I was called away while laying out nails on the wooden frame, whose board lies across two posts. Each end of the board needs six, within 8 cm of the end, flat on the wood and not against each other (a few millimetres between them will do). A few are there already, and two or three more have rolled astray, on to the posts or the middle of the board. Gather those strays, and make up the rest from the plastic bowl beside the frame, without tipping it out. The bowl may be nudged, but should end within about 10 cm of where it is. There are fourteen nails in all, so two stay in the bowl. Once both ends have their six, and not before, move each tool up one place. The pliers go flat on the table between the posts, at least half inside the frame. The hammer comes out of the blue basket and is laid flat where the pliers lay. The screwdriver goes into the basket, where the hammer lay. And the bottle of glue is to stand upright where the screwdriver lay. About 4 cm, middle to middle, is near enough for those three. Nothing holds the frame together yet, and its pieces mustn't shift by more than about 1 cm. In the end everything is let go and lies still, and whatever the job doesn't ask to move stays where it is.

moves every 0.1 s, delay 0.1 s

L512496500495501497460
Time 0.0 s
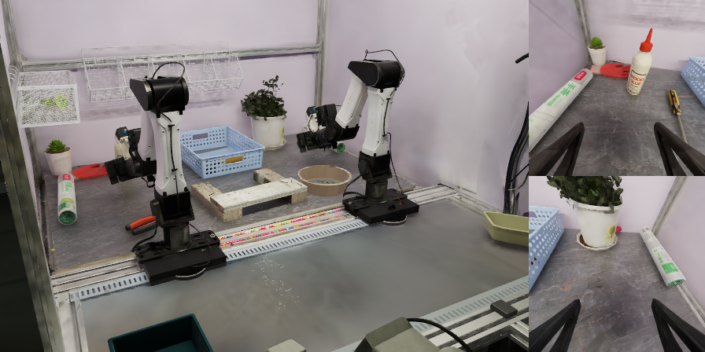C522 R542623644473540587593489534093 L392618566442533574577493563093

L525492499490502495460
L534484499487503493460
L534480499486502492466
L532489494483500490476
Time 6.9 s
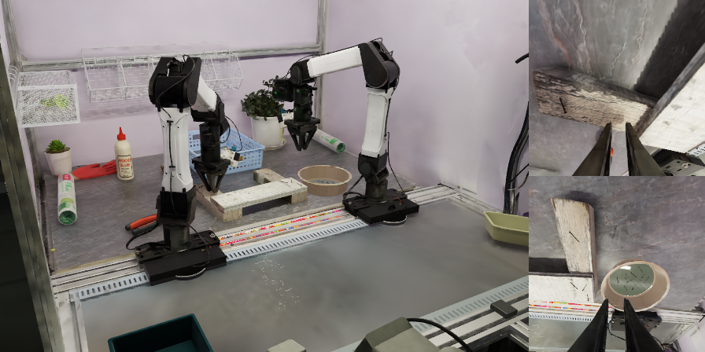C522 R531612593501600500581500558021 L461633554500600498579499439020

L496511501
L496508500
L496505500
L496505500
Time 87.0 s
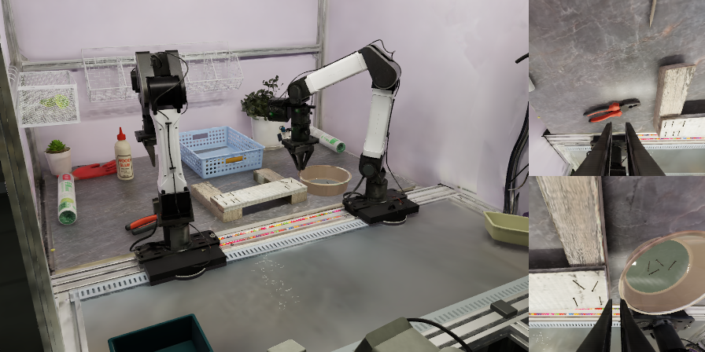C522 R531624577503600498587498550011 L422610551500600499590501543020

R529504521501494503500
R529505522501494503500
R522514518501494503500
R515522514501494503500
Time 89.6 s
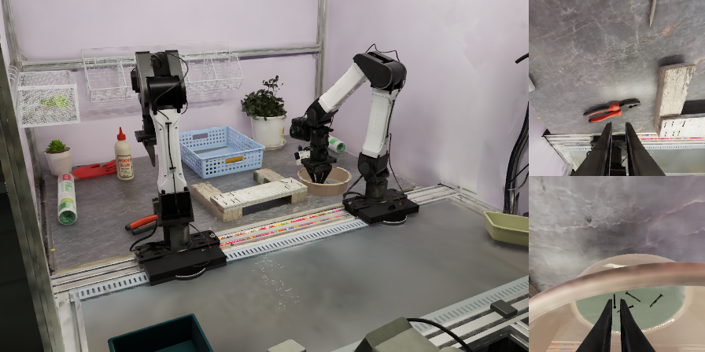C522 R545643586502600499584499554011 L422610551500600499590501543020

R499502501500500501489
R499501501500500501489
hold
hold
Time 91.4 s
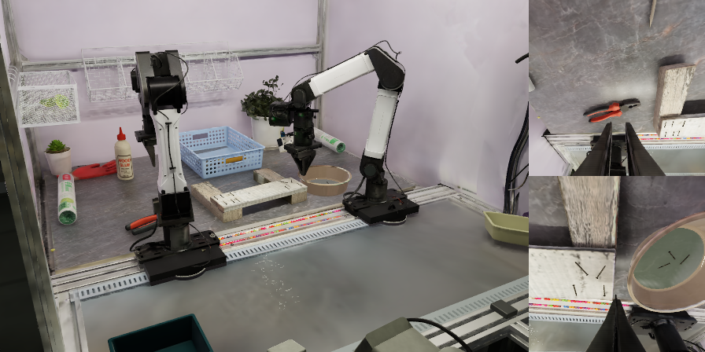C522 R529625567503600497582499557000 L422610551500600499590501543020

R481497488502507503500
R483497490502506503500
R483499489502505503500
R485498490502503502500
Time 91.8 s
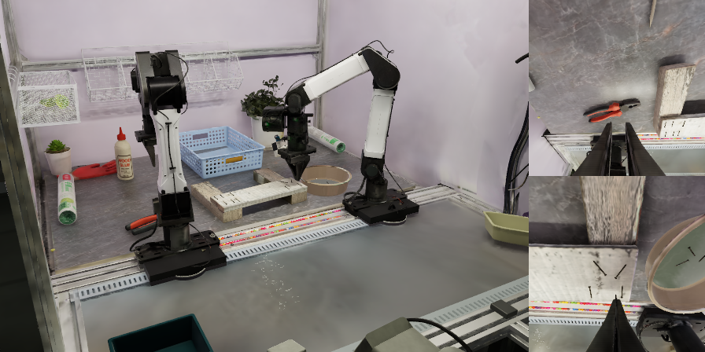C522 R525627563503600498584499555000 L422610551500600499590501543020

R487498494502503503500
R490499497502503503500
R491499499502503503500
R494502499501502501500
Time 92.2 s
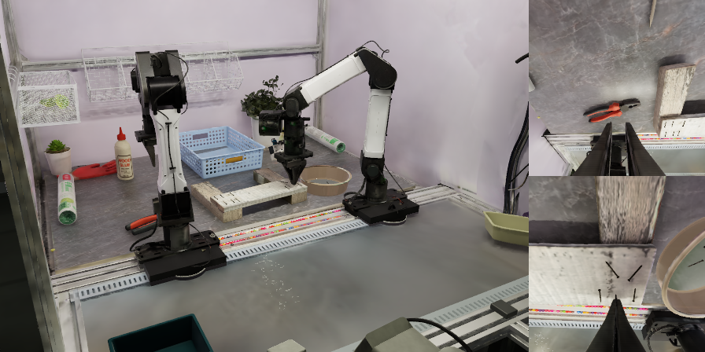C522 R523629561502600498584500554000 L422610551500600499590501543020

R497504498
R498505497
R500503497
R500500498
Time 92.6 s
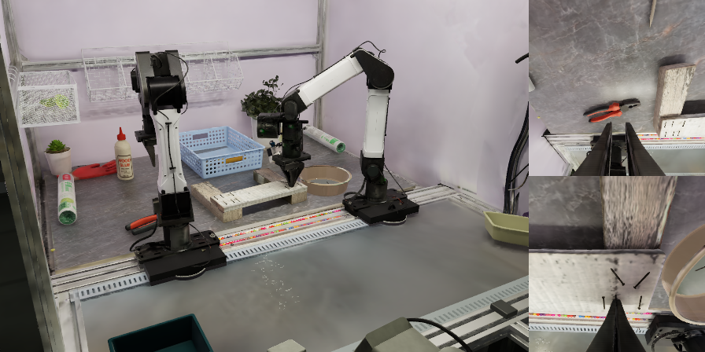C522 R521631560501600498584500554000 L422610551500600499590501543020

R501498498
R501498498
R501498498
R501498498
R501498498
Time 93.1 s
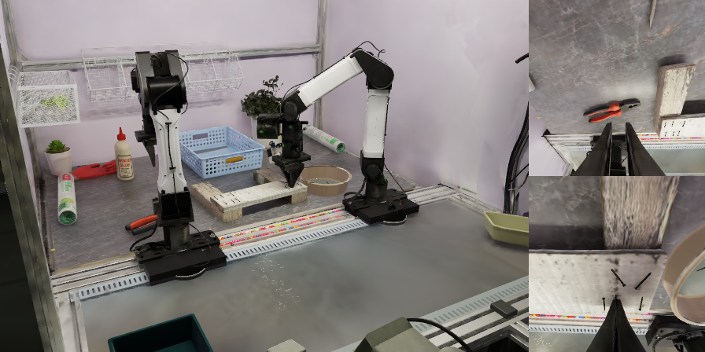C522 R521632560501600499585500553000 L422610551500600499590501543020

R501498499
R501498499
R501498499
R501498499
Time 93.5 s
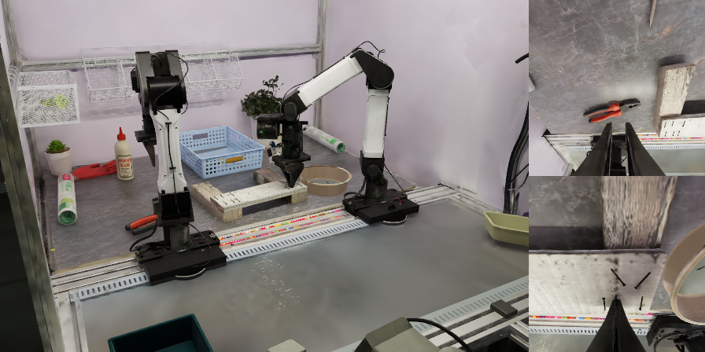C522 R521632560501600499585499553000 L422610551500600499590501543020

R501498499
R501498499
R501498499
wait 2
R500498501
hold
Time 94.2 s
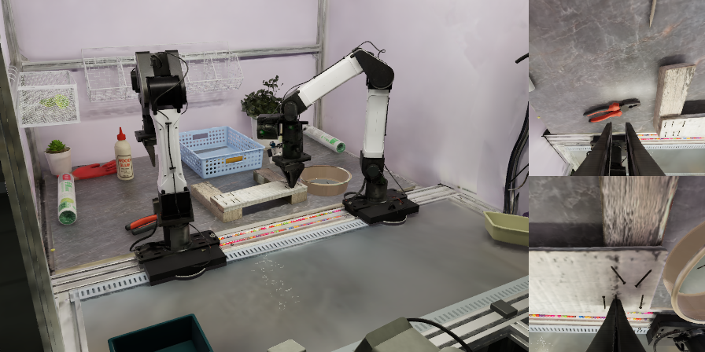C522 R521631560502600499585499553000 L422610551500600499590501543020

hold
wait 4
R499500501501500501514
R499500501501500501510
R499500501501500501507
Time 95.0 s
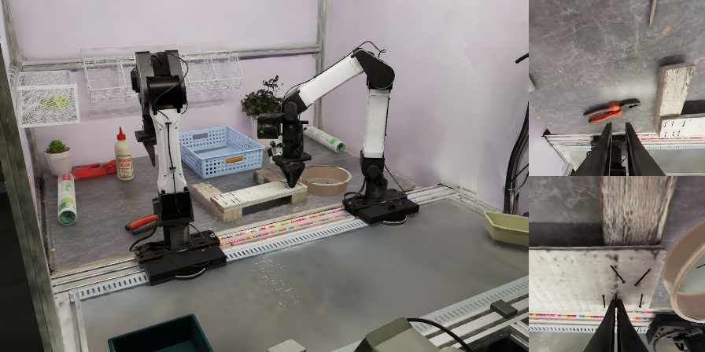C522 R522631560501600499585499553008 L422610551500600499590501543020

hold
hold
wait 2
R505483505500507500500
R511465510500514500500
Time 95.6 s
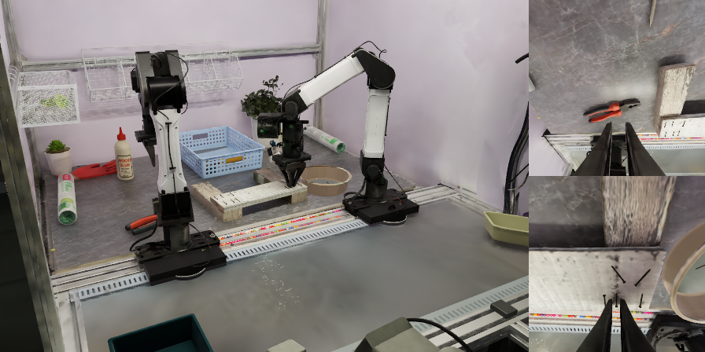C522 R521631560501600499585500552011 L422610551500600499590501543020

R519463516500520500500
R525469522500523499500
R533486524499524496509
R536496524499524495509
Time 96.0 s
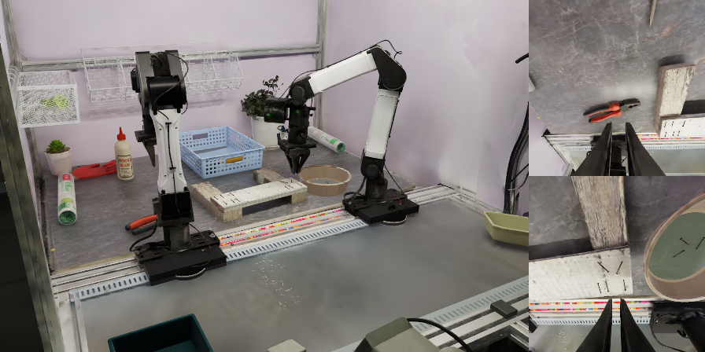C522 R525621566496600500593503536013 L422610551500600499590501543020

R536504523498523496505
R536508522498523496500
R533510522498522497500
R531510521499522498500
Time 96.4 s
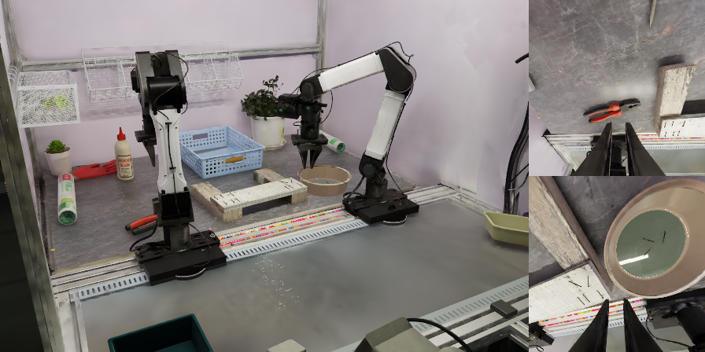C522 R536621574499600500599501510020 L422610551500600499590501543020

R529513521499521499500
R526514521499521500500
R519523518500521500500
R512529513500521500500
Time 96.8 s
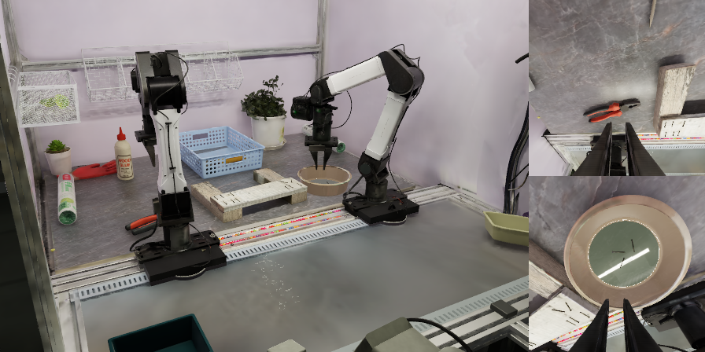C522 R546626581501600499599499486020 L422610551500600499590501543020

R504523507500514501500
R499522506500514501500
R496522505500514501500
R497524503500515500500
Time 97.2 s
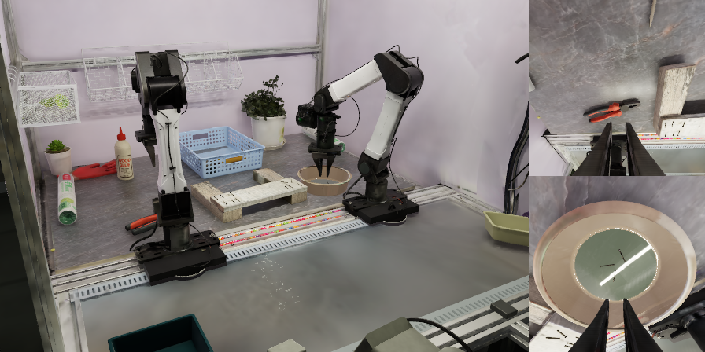C522 R549633583501600500596499471020 L422610551500600499590501543020

R498520502500513500500
R497516503500509501500
R497514503500506501500
R498513501499504500500
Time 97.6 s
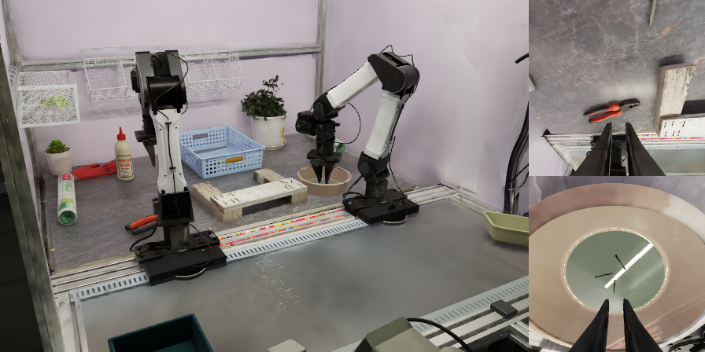C522 R548638583500600500592500461020 L422610551500600499590501543020

R499513500499504500500
R500512500499503500500
R501513500499503500500
R500511500498503499500
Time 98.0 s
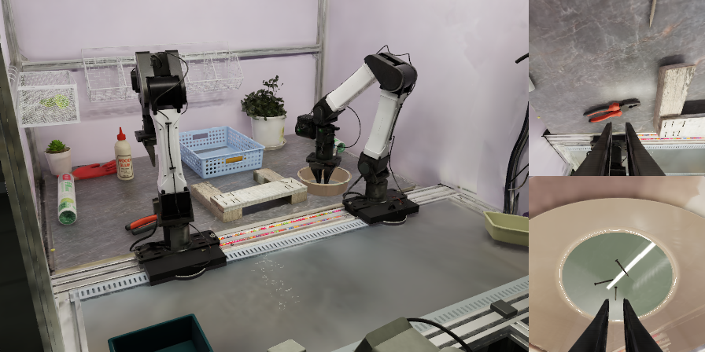C522 R548641584500600501591501459020 L422610551500600499590501543020

R500509500498502499500
R500506499
R501504499
R502504498
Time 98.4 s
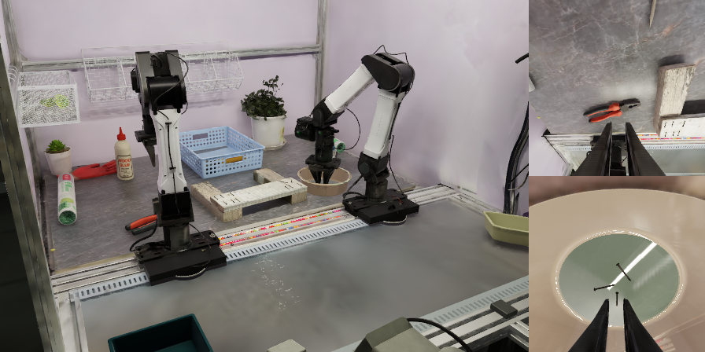C522 R547643584500600501591501458020 L422610551500600499590501543020

R502504498
R502503497
R502503498
R502502498
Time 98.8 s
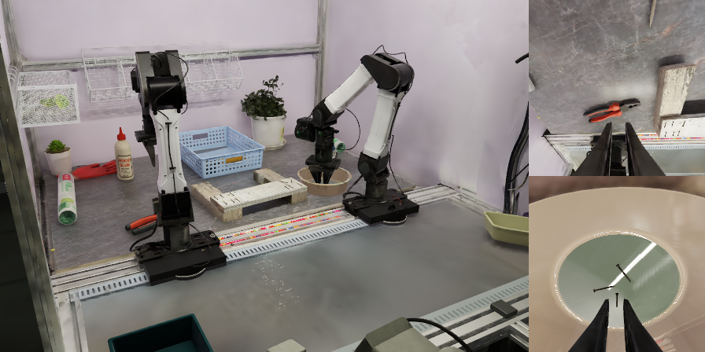C522 R548643584500600501591500458020 L422610551500600499590501543020

R501502498
R501502498
R501502498
R501502498499501499481
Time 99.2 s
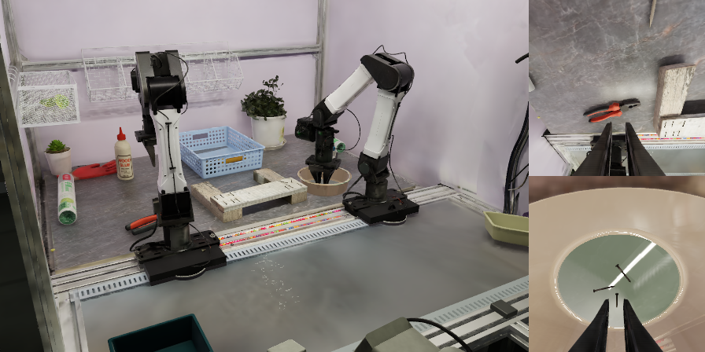C522 R548643584500600500591500458020 L422610551500600499590501543020

R501502498499501499481
R501502498499500500495
R501502498
R501502498
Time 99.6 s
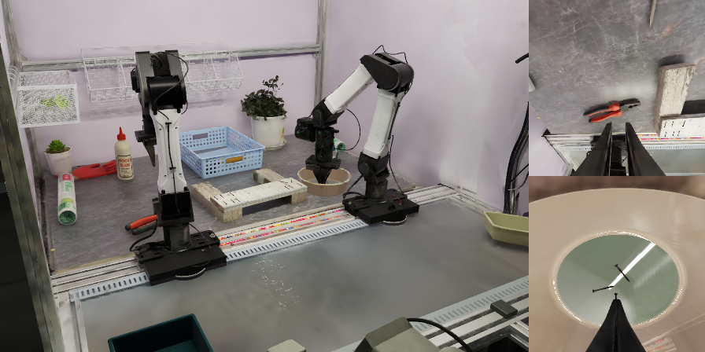C522 R548643584500600500590500457000 L422610551500600499590501543020

R501502498
R501482498499492499500
R501462498499483499500
R497444495499476500500
R491435493501472501500
R488448480499470499500
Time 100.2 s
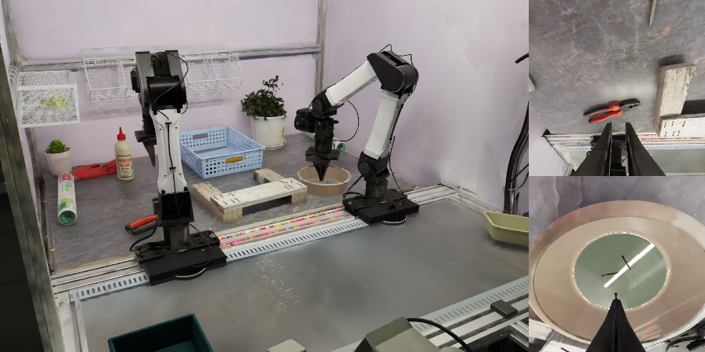C522 R546633585499600501595501468000 L422610551500600499590501543020

R485463469498469497500
R484479467498470496500
R482486471499471497500
R479494475500472498500
